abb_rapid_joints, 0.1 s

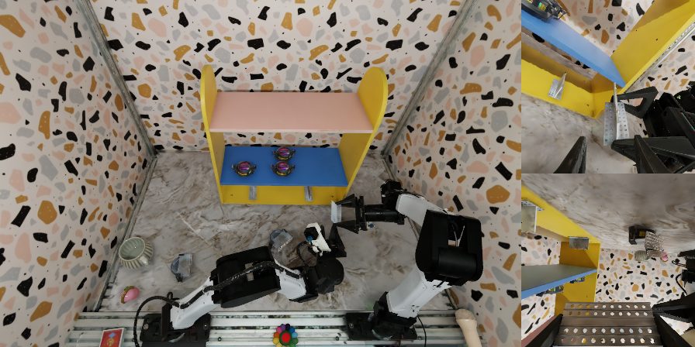R joints -12 100 59 -47 -66 86, 320 -218 133, 21 89 -42, -98 18 -10, 75. L joints -77 131 71 59 -63 -40, 259 -169 149, 97 -25 0, -19 -74 64, 40. Camera -116 65 880, 64 -1 -77, -1 -100 1
T_ROB_R: MoveAbsJ [-12.4,99.8,59.1,-47.3,-65.6,86.0], vmax, fine, tool0;
T_ROB_R: g_MoveTo 74.9;
T_ROB_L: MoveAbsJ [-77.3,131.2,71.4,59.2,-63.2,-40.2], vmax, fine, tool0;
T_ROB_L: g_MoveTo 40.5;

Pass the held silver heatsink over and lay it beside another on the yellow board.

T_ROB_R: MoveAbsJ [-12.0,99.9,59.2,-46.7,-65.1,86.9], vmax, fine, tool0;
T_ROB_R: g_MoveTo 68.3;
T_ROB_L: MoveAbsJ [-77.3,131.4,72.1,58.7,-62.6,-40.3], vmax, fine, tool0;
T_ROB_L: g_MoveTo 40.4;
